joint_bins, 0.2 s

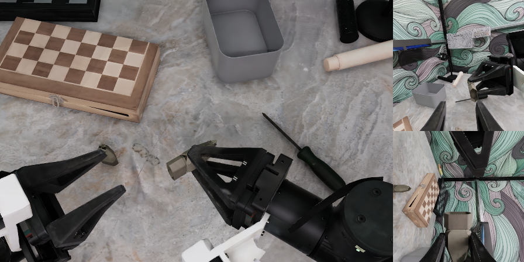R joints 51 62 22 36 -5 -88, 214 -13 230, 55 83 -7, 8 4 100, 30. L joints -34 42 7 46 26 4, 190 87 257, 49 -86 18, -85 -51 -15, 37. Camera 56 2 630, 44 -3 -90, -2 -100 2

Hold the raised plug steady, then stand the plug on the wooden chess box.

129 136 128 146 128 124 65 114 154 140 141 119 132 99
